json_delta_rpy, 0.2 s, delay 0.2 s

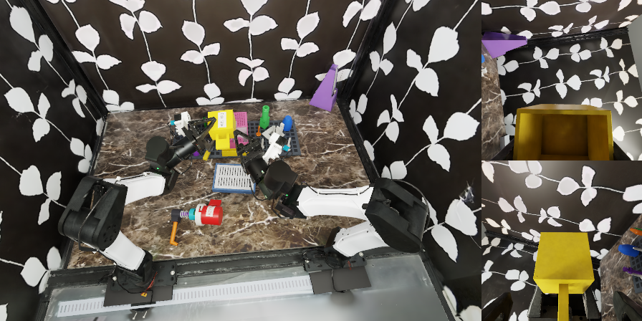R 298 -26 285, 89 43 12, 20 -13 -97, 90. L 362 46 286, 49 -85 21, -18 13 97, 64. Camera -160 3 880, 55 -4 -84, -9 -100 -1

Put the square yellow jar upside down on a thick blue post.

{"right": {"position": {"x": 14.2, "y": 6.3, "z": 2.8}, "rotation": {"roll": -0.2, "pitch": 0.3, "yaw": 0.2}}, "left": {"grip": 0.25}}
